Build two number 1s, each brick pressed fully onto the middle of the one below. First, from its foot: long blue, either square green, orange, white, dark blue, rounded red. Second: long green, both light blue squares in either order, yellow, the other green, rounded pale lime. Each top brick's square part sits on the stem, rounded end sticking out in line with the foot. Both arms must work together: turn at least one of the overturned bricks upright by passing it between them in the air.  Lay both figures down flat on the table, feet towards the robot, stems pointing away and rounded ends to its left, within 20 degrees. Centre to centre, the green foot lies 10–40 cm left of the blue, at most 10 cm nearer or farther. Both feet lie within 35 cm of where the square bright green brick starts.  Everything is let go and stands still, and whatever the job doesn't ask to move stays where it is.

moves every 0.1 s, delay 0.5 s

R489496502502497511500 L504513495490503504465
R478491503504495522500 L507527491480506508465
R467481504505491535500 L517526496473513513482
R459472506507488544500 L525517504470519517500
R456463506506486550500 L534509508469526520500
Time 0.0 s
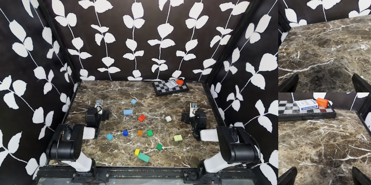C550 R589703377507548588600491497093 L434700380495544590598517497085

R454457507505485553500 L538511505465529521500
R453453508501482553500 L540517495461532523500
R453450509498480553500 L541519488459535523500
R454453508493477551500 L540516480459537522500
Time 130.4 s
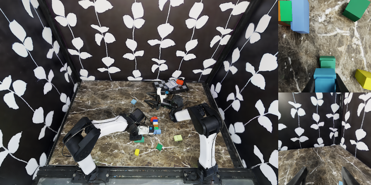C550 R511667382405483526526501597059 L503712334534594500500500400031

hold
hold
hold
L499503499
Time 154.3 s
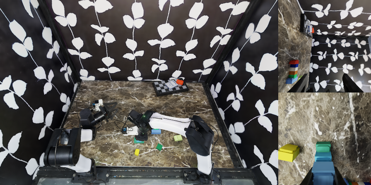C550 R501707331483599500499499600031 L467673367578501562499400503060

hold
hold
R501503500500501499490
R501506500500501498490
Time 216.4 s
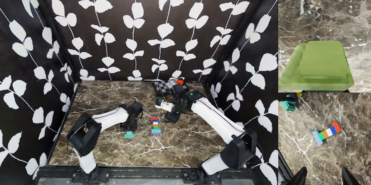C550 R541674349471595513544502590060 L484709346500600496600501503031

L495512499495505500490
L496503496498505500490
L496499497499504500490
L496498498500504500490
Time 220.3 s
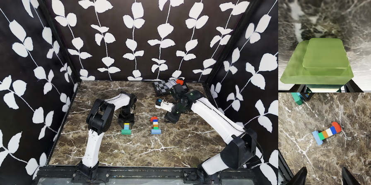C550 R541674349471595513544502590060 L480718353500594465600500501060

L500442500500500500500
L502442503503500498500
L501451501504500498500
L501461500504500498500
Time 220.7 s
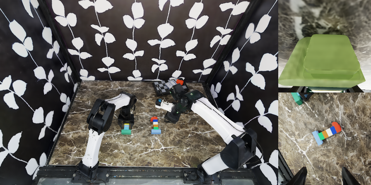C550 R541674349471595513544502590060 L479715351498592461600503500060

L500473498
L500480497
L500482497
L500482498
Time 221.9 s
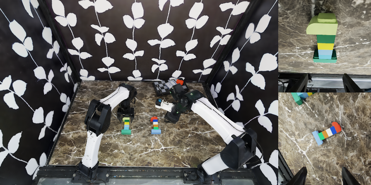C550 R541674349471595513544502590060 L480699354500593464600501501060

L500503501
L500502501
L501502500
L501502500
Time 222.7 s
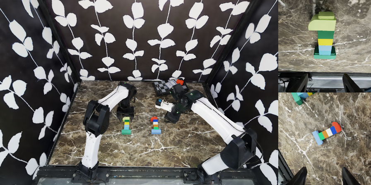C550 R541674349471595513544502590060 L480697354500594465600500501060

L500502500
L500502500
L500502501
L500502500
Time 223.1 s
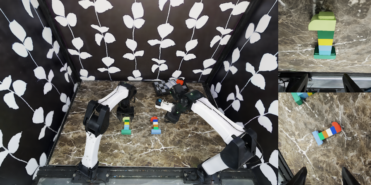C550 R541674349471595513544502590060 L480697354500594465600500501060

L500502500
L501502500
L500502500
L500502500
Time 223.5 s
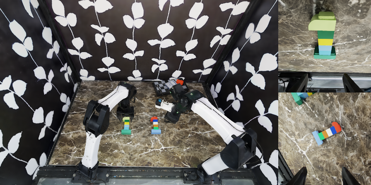C550 R541674349471595513544502590060 L480697354500594465600500501060

L500502500
done
